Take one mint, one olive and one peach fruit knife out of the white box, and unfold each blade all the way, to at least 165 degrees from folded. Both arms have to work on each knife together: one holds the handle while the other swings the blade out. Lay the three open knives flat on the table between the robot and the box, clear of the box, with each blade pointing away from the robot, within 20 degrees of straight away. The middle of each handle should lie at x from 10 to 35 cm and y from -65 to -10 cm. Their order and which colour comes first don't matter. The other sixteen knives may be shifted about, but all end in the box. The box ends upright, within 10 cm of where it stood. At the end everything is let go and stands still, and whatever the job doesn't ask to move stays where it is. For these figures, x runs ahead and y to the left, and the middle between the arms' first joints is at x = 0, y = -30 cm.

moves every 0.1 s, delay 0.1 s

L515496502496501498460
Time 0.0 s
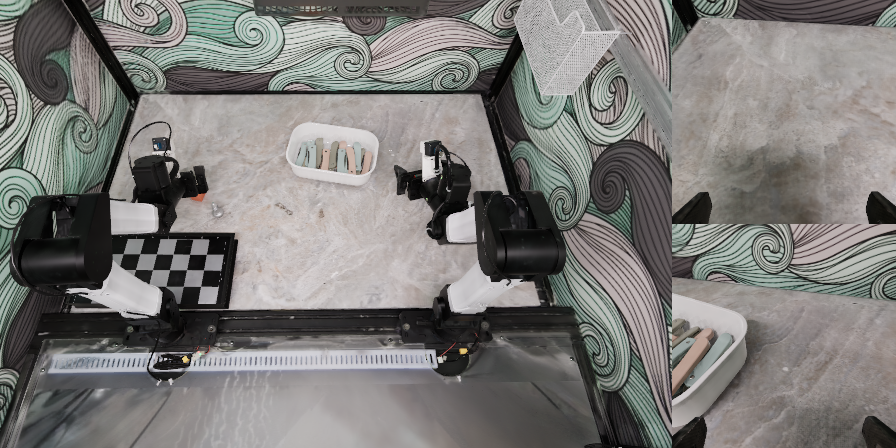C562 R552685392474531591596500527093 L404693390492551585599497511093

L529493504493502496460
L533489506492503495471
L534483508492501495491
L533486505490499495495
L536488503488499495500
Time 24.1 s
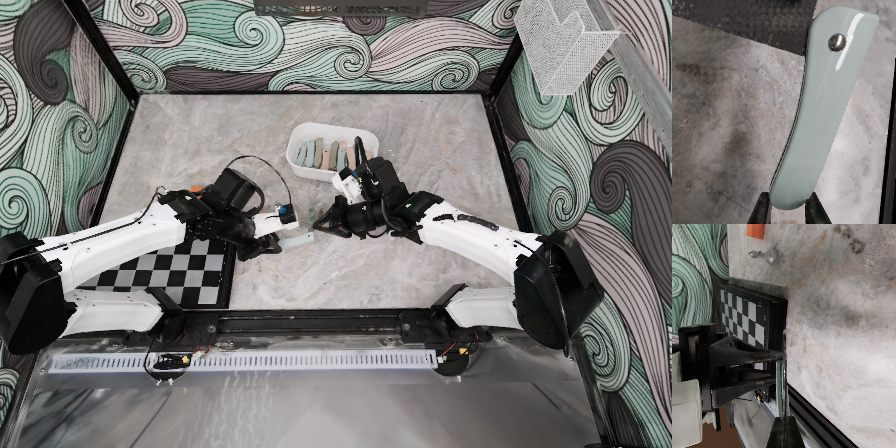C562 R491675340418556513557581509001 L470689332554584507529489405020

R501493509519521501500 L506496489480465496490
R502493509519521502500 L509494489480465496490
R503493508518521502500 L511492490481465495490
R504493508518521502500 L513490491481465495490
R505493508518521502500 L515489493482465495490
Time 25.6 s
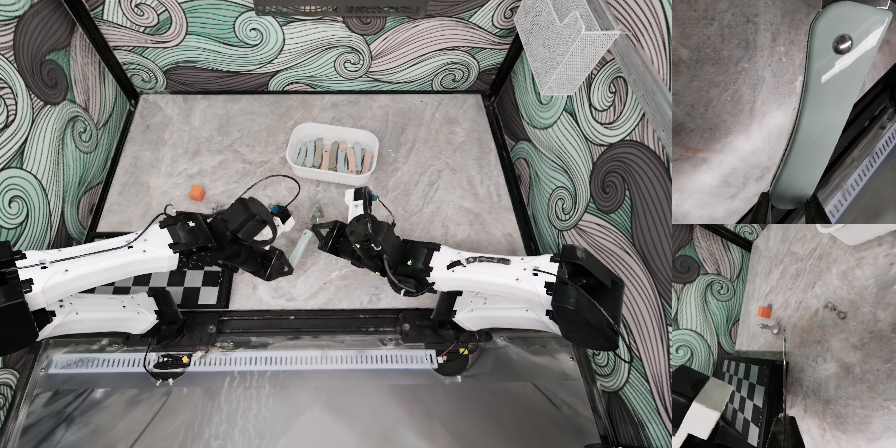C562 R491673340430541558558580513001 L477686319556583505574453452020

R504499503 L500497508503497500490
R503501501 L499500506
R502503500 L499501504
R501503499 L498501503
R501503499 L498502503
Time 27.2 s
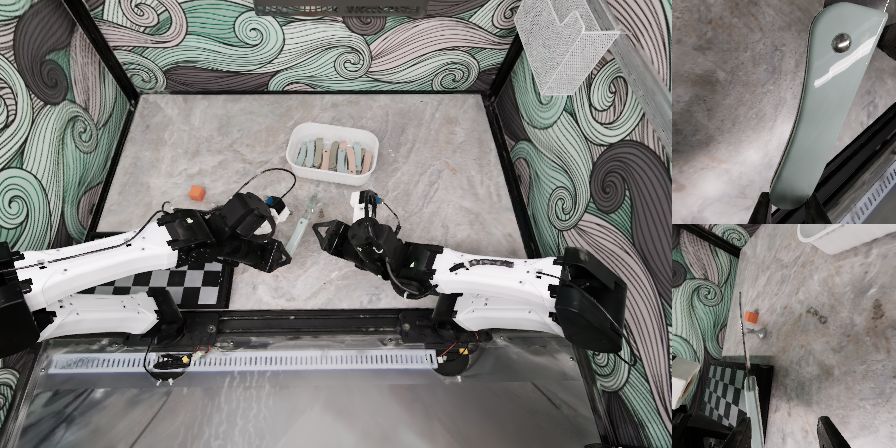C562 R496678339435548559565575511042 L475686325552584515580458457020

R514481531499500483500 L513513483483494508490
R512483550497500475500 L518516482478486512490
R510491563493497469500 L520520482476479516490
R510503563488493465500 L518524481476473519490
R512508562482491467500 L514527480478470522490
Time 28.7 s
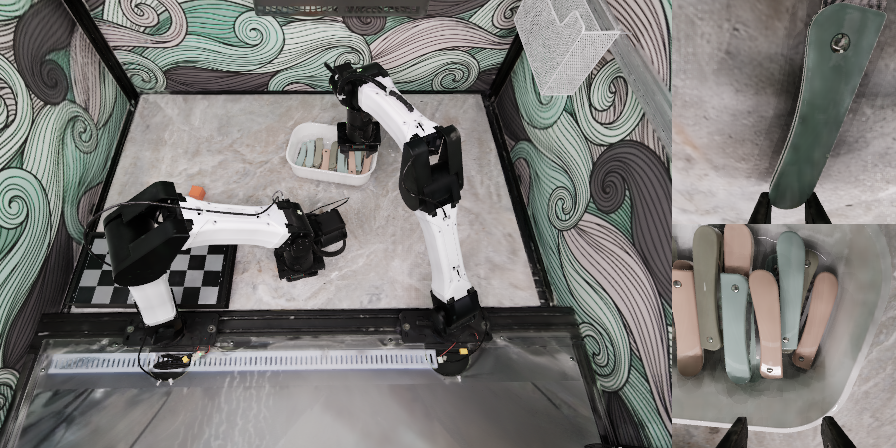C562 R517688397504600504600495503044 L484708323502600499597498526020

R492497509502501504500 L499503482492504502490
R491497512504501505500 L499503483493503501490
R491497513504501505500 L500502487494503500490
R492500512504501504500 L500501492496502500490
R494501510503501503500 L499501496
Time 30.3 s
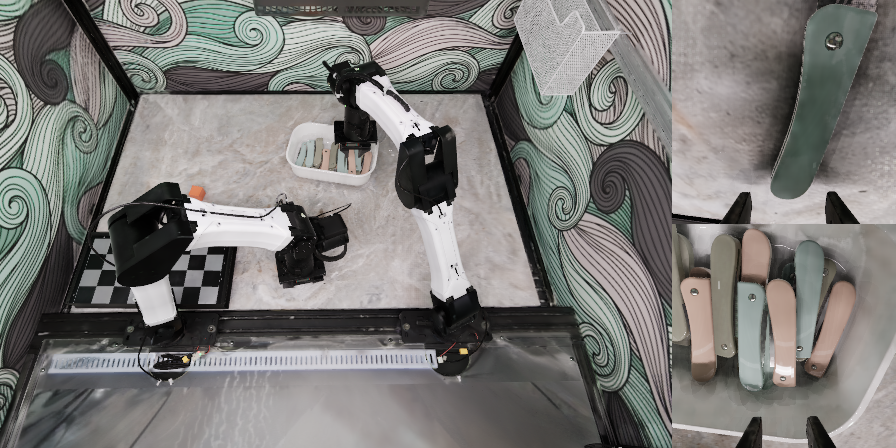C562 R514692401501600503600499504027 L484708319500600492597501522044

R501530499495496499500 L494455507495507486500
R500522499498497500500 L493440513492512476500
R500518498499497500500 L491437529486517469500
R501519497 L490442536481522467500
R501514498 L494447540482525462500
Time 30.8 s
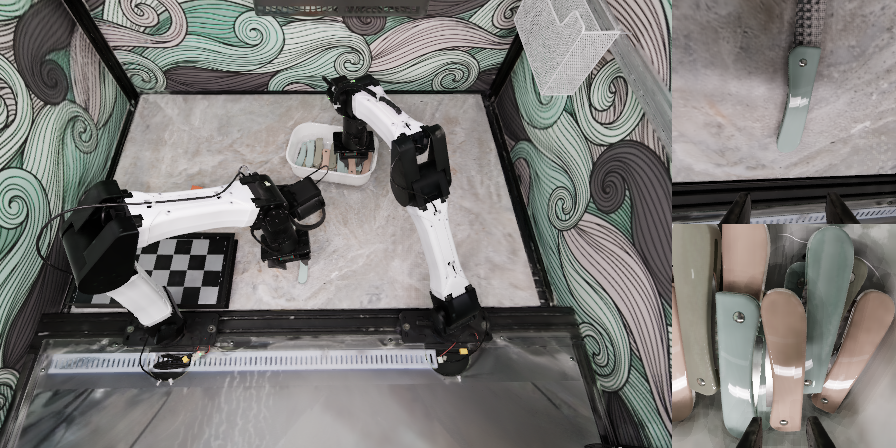C562 R514702401501600500600499505027 L478688332527594480596475514045

R500510498 L498447540485526456500
R500507498 L500449535491524452500
R501505497 L502448533497520449500
R502504496 L504454525502515454500
R502504496 L506458520505510459500
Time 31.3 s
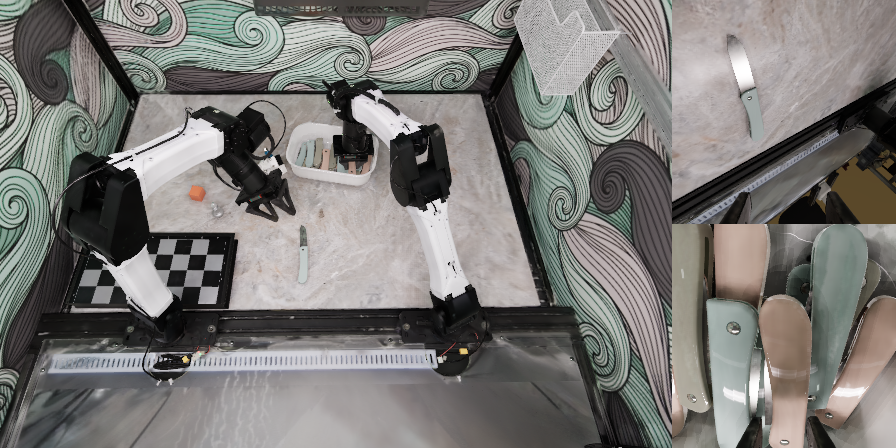C562 R514703401501600501600499505027 L474673350564569466574432500045

R502504496 L508469509504507471500
R502503495 L509478503503504481500
R501503496 L508484501502503488500
R501501497 L506488501501501491500
L505489502500500493500
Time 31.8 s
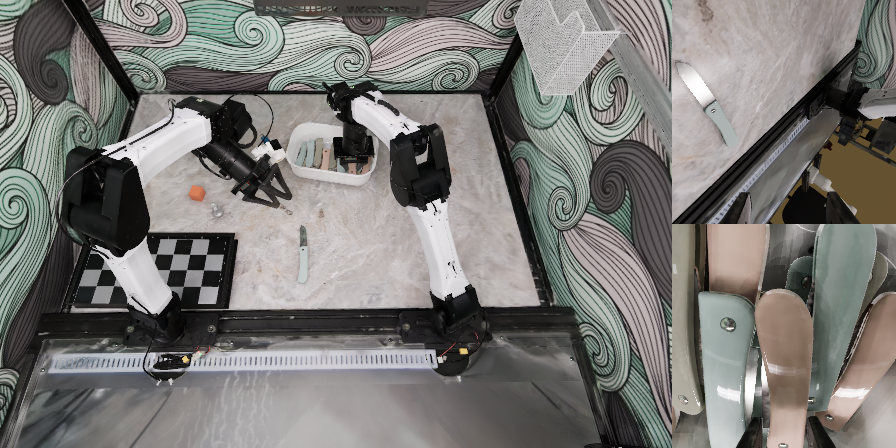C562 R514704400501600499600499507027 L474669351572560465562422494045

L505490502500500494500
L504492502500500495500
L503495502500500497500
L501498501
hold
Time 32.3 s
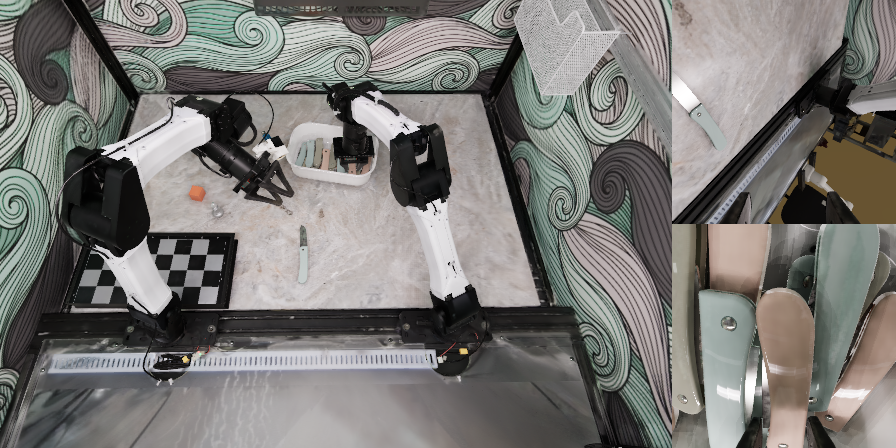C562 R514704400501600499600499508027 L476666351575556464557418494045

hold
hold
hold
R500499501500501500473 L500501500500500500464
R500499500500501500473 L500500500500500500464
R500499501500500500478 L500500500500500500481
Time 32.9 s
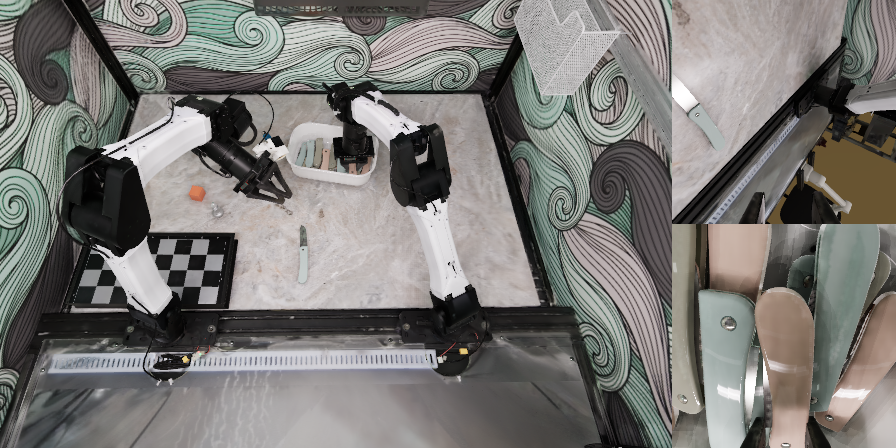C562 R514704400501600499600499508023 L476666351575555464557418494008

R499499501500500500478
R500499501500500500478
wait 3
R499485501503500502490
R500471501506500503490
R499448500511501505490
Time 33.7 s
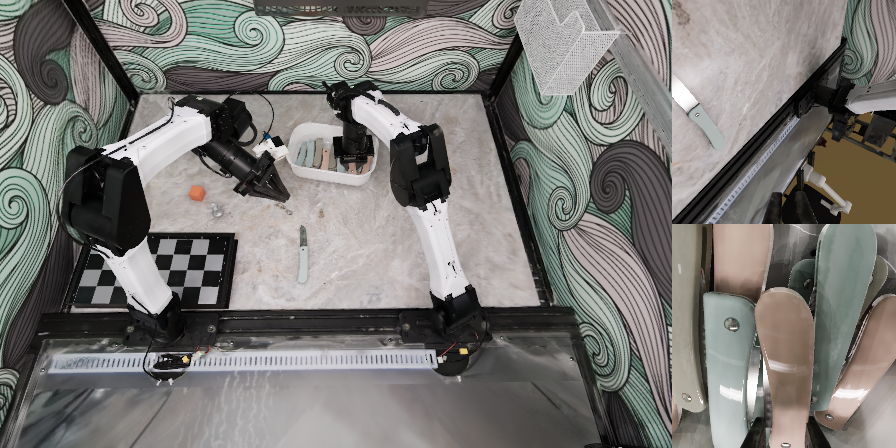C562 R514703401501600500600499508023 L476666351575555464557418494007

R499427499515501508490
R493426489516504511490
R488438477514506513490
R482465459507511515490
R471484451504514517490
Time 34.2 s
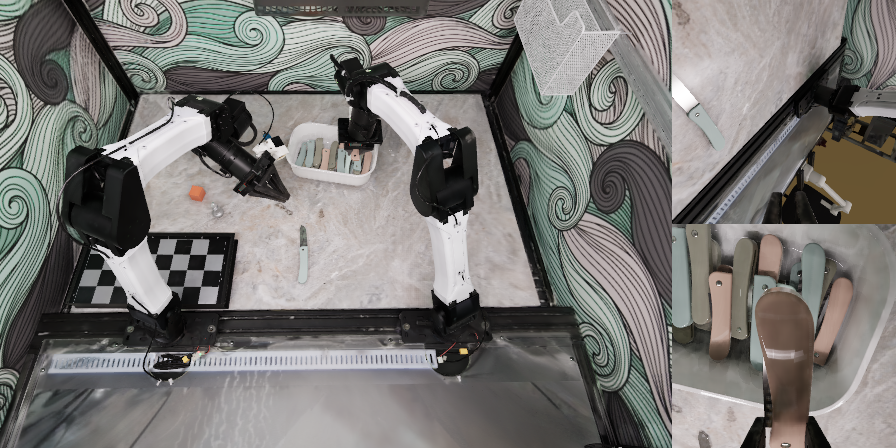C562 R513680391489598514599511501023 L476666351575555464557418494007

R462492442501517522490
R458491440500521526490
R456487439497524531490
R454484439495526533490
R453485438490525533490 L510508502497504500500
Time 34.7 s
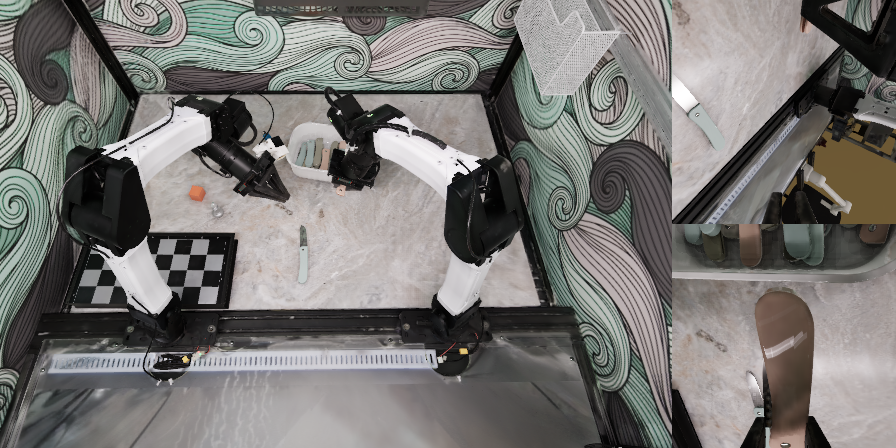C562 R502680361466593512591536477023 L476666352575555464557418494007

R452486437486523533490 L521515503494508501500
R458487447485520529490 L526520501493509500500
R463488455485517525490 L527519493493508500500
R473488475490513518490 L518511489496505500500
R481490488494509513490 L514505492
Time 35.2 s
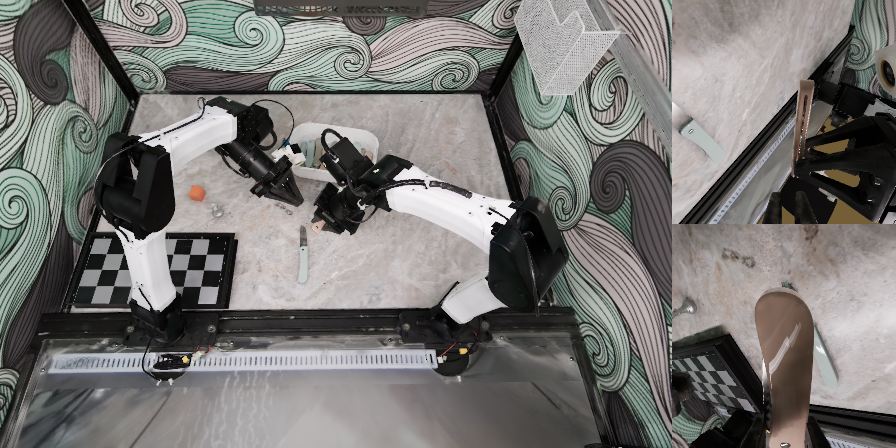C562 R491678341445584504572550452023 L484674351570553453558419495007

R488492498498506509490 L508501497
R493494500500503506490 L505501499
R495495499501501505490 L502501499
R495495499502500505490 L502501498
R496495499502500504490 L501501498
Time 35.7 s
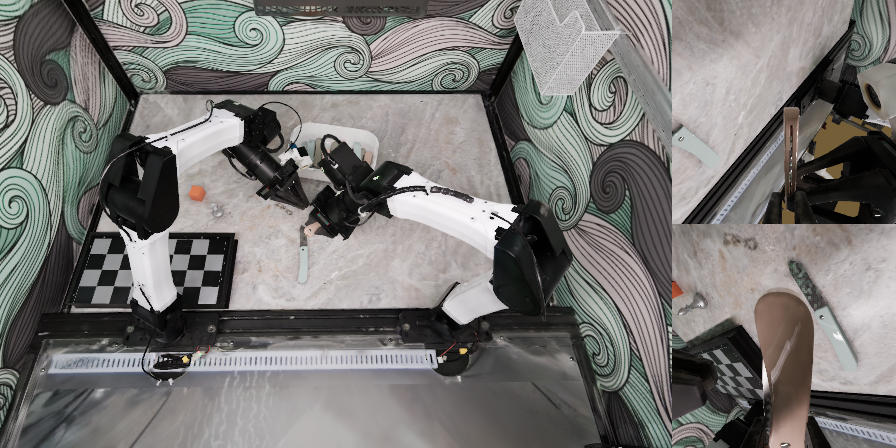C562 R489678340442582505568551448023 L486674352571553453557418494007

R496496499502499503490 L501501497
R497497500 L501501497
L500500497
L500499498
hold
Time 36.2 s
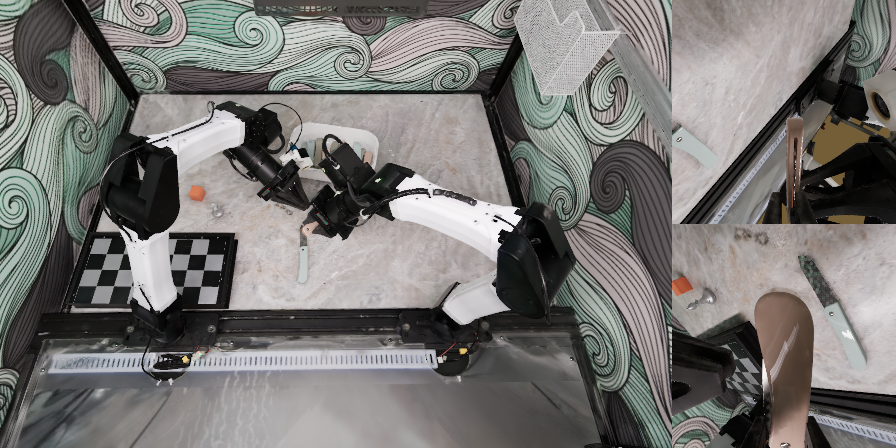C562 R488677340440580506567554449023 L486675351571553453558418495007

hold
hold
hold
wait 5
L501498497
L503499494500502499500
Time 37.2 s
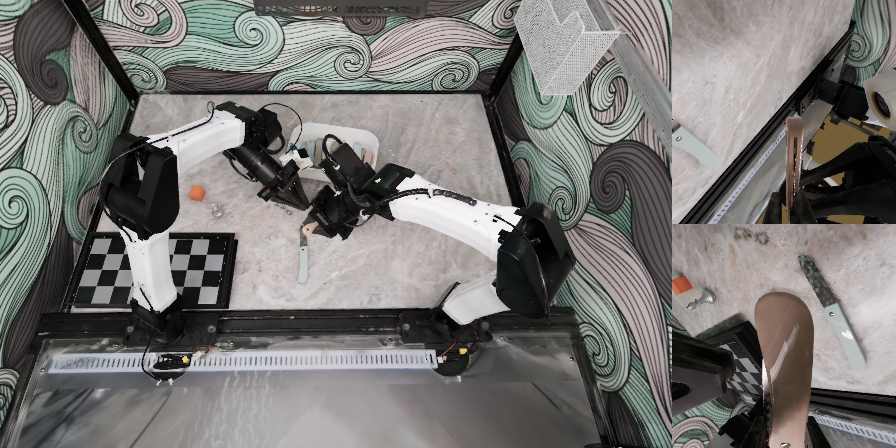C562 R488677340440580506567554449023 L486674351571553453558418495007

L504499492
L504499494
L504501495500502500500
L505503497500502500500
L505503498
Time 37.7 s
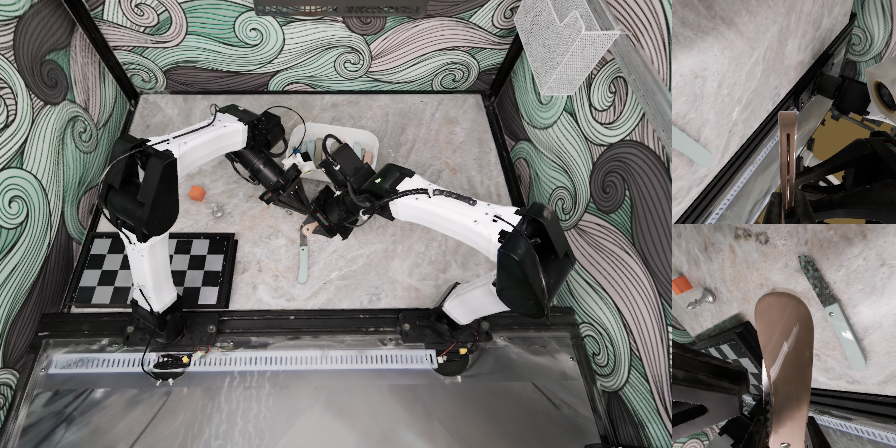C562 R488677340440580506567554449023 L488674348569552450557418494007

L503503500
L502503502
L501503502
L501503503
L501503502
L501502502
L501502502
L500502502
L500502502
L500502502
L501502502
L501502501
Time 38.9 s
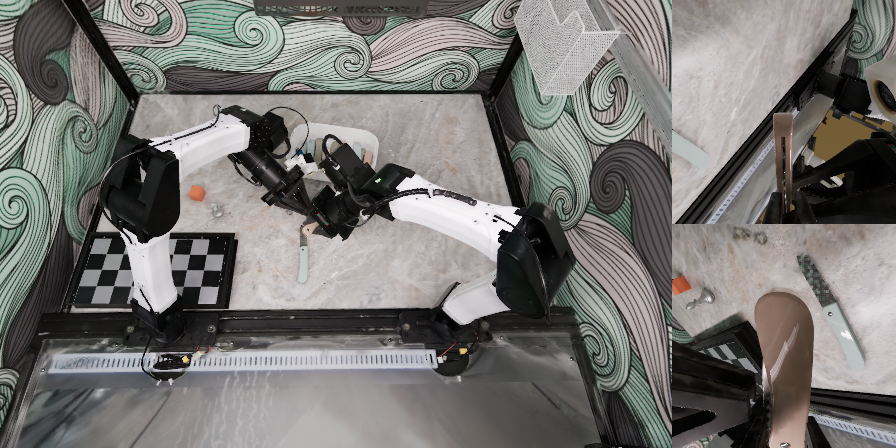C562 R488677340440580506567554449023 L488675347569552450557418493007

hold
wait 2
L500501499500501501500
L501502499
L502503498499501501500
L502504496
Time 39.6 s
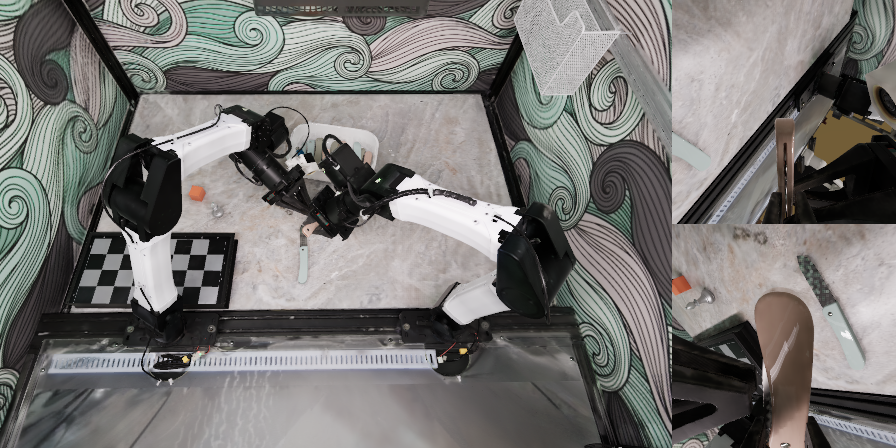C562 R488677340440580506567554449023 L489675348569552450557418493007

L503504495498502501500
L504504494499503501500
L503503495
L501502496
L500501497
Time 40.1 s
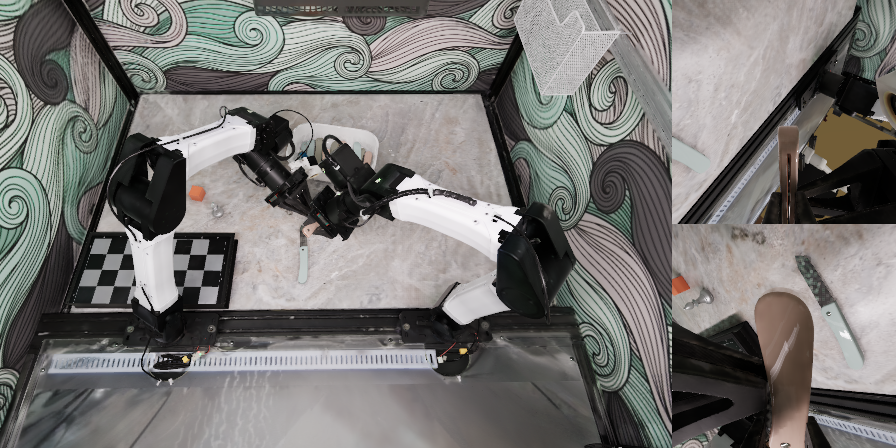C562 R488677340441580505568553449023 L490676347568552448558418493007

L500500497
L500500497
L500500497
L500500497
L500501497
L500501497
L500501498
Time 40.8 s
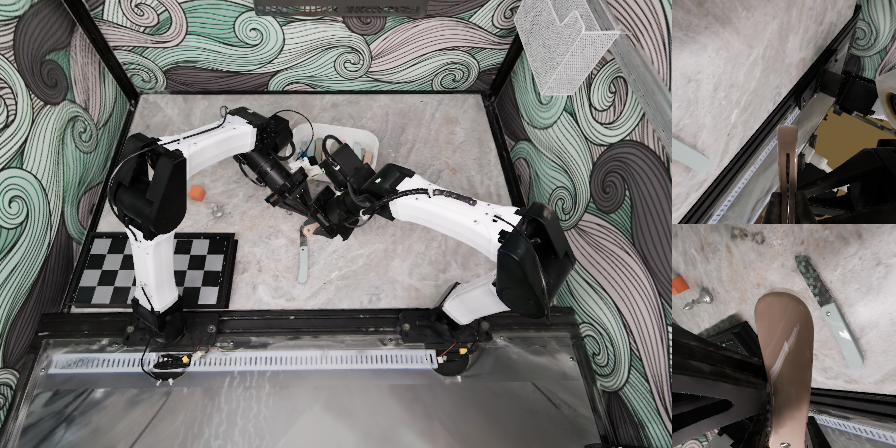C562 R488677340441580505568553449023 L490676347568552448557418493007

L500501498
R499499501 L500501498
R499499501
R499499502
R499499502
R498499502
R499499502
R498499502
R499499502
R499499502
R499499501
R499499501
R499499501
R498499501
R498498501
R498498501 L499500499499499500493
R498498501 L499500499499499500493
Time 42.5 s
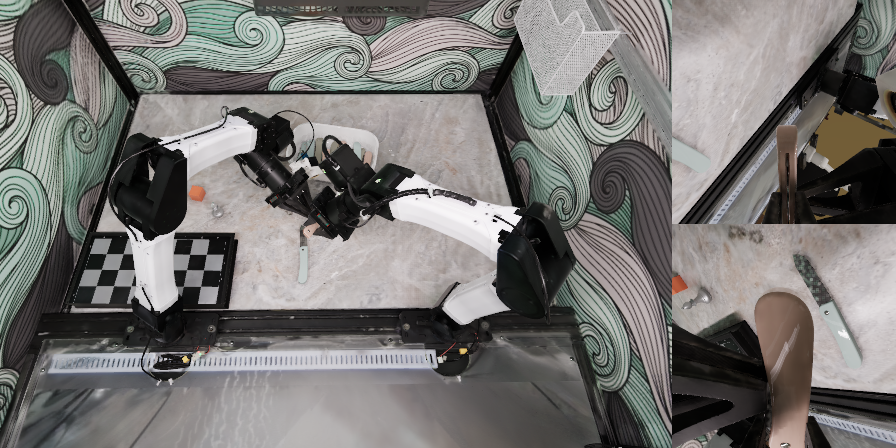C562 R489677340441580505568553449023 L490677347567552448558419492002

R498498501
R498498501
R498498502
R499498502
R498498502
